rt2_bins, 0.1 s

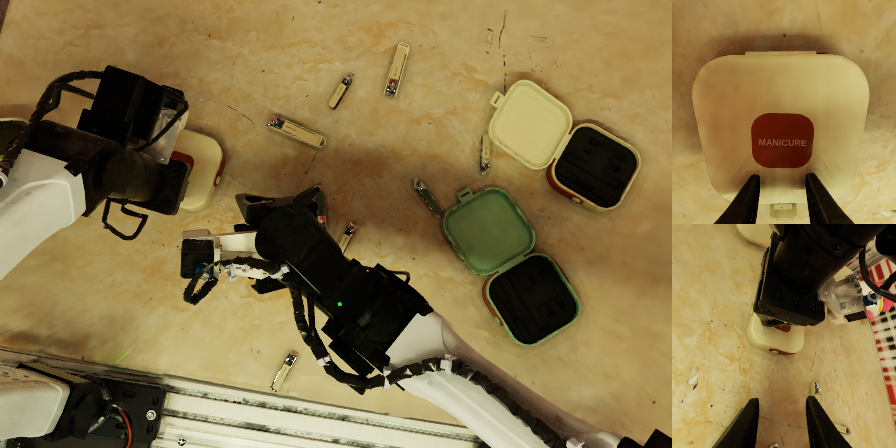R 258 125 130, 41 69 -59, 83 -3 56, 33. L 297 255 42, 15 -3 -99, -14 -99 0, 32. Camera 150 0 767, 18 3 -98, 16 -99 0

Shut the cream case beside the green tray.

0 131 121 129 126 133 124 157 128 128 130 128 128 128 163
